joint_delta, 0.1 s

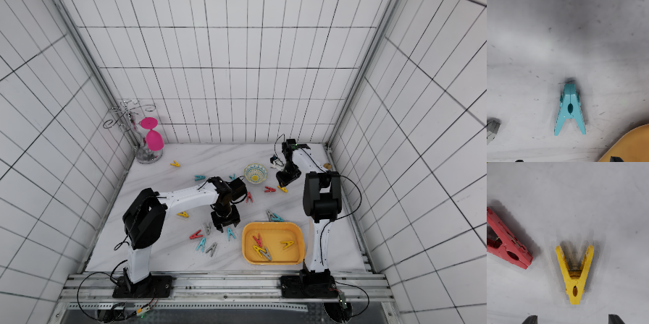R joints 4 122 99 -62 -3 -31, 425 -264 65, 7 6 -100, 58 -81 0, 45. L joints -51 115 87 -64 12 -71, 206 -3 63, -18 -11 -98, 35 -94 4, 49. Camera -134 -63 887, 64 0 -77, 0 -100 0

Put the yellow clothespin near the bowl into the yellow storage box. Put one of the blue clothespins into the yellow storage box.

R500500500500500500499 L500501498500500502501
